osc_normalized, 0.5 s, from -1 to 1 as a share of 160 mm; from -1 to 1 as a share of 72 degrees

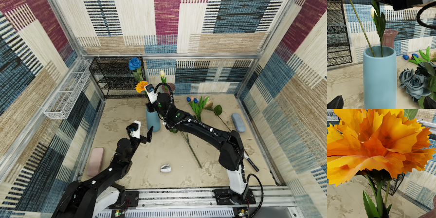R 448 145 321, 82 56 -14, 57 -81 12, 0. L 329 172 202, 92 -39 -1, -39 -92 0, 90. Camera -85 59 870, 62 0 -78, -2 -100 -2

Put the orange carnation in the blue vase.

[-0.003, 0.001, -0.075, -0.004, -0.001, 0.001, 1.00, 0.000, 0.000, 0.000, 0.000, 0.000, 0.000, -1.00]
